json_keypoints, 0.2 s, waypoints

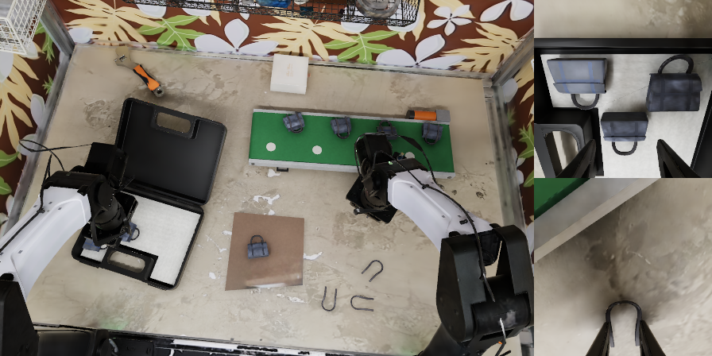R 355 -221 14, 11 -9 -99, -50 -86 2, 26. L 252 314 53, 1 10 -99, 98 -21 -1, 55. Camera 62 -3 875, 37 2 -93, 8 -100 1
{"right": {"points": [341.7, -210.6, 132.8, 366.8, -201.1, 13.6, 343.5, -241.0, 14.4]}, "left": {"points": [250.5, 301.6, 172.4, 288.2, 305.7, 52.6, 215.4, 321.6, 53.4]}}

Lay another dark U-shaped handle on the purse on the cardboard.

{"right": {"points": [342.1, -208.2, 149.9, 365.3, -200.6, 30.8, 345.9, -234.3, 31.2]}, "left": {"points": [250.5, 301.4, 172.6, 287.9, 305.5, 52.9, 215.8, 321.3, 53.7]}}
